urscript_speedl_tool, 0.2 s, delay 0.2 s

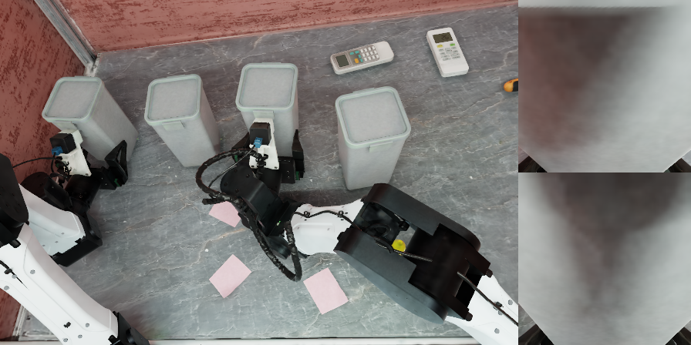R -76 636 422, 14 11 98, 99 1 -14, 86. L -441 647 441, 15 15 98, 99 -2 -15, 85. Camera 697, -14 87 47, 99 16 0

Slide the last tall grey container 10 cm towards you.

speedl(in_tool([0.002, 0.001, 0.000, 0.00, 0.02, -0.01]), a=5) # right
rq_move(68) # right
speedl(in_tool([-0.005, 0.004, -0.003, -0.01, -0.01, -0.02]), a=5) # left
rq_move(68) # left
